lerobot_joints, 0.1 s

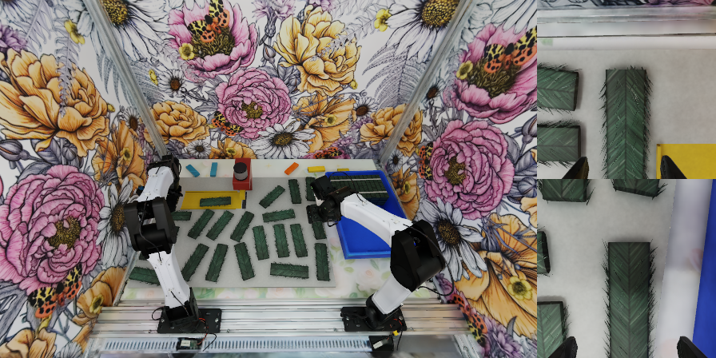R joints 26 97 71 -46 7 19, 339 -161 96, 33 2 -94, 10 -100 1, 69. L joints 14 118 99 -67 -19 -75, 389 450 101, 0 34 -94, 100 -1 0, 52. Camera -134 51 885, 65 -1 -76, -1 -100 0
{"right_j1.pos": 26.0, "right_j2.pos": 96.8, "right_j3.pos": 70.6, "right_j4.pos": -45.9, "right_j5.pos": 6.8, "right_j6.pos": 19.2, "right_grip.pos": 76, "left_j1.pos": 13.6, "left_j2.pos": 117.8, "left_j3.pos": 99.5, "left_j4.pos": -66.7, "left_j5.pos": -19.0, "left_j6.pos": -75.5, "left_grip.pos": 57}

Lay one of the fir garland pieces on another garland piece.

{"right_j1.pos": 25.1, "right_j2.pos": 97.1, "right_j3.pos": 70.0, "right_j4.pos": -43.4, "right_j5.pos": 6.4, "right_j6.pos": 18.7, "right_grip.pos": 76, "left_j1.pos": 13.4, "left_j2.pos": 118.1, "left_j3.pos": 95.3, "left_j4.pos": -60.2, "left_j5.pos": -19.0, "left_j6.pos": -75.3, "left_grip.pos": 57}
